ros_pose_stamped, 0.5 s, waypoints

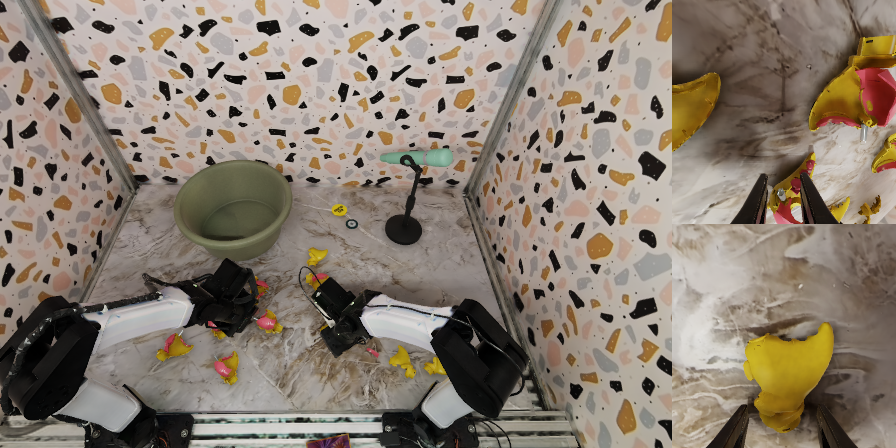R 195 -114 18, 18 13 -97, 58 -81 0, 49. L 252 107 34, 31 -28 -91, 71 -57 42, 22. Camera -161 -72 876, 65 -4 -76, -2 -100 3
right_pose: {position: {x: 0.1950, y: -0.1144, z: 0.0181}, orientation: {x: -0.946, y: -0.302, z: -0.108, w: 0.034}}
right_gripper: {position: 0.0486}
left_pose: {position: {x: 0.2519, y: 0.1074, z: 0.0343}, orientation: {x: 0.882, y: 0.420, z: 0.080, w: 0.199}}
left_gripper: {position: 0.0223}

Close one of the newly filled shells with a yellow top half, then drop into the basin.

right_pose: {position: {x: 0.1942, y: -0.1151, z: 0.0172}, orientation: {x: -0.946, y: -0.304, z: -0.108, w: 0.034}}
right_gripper: {position: 0.0454}
left_pose: {position: {x: 0.2515, y: 0.1093, z: 0.0325}, orientation: {x: 0.881, y: 0.420, z: 0.083, w: 0.200}}
left_gripper: {position: 0.0194}
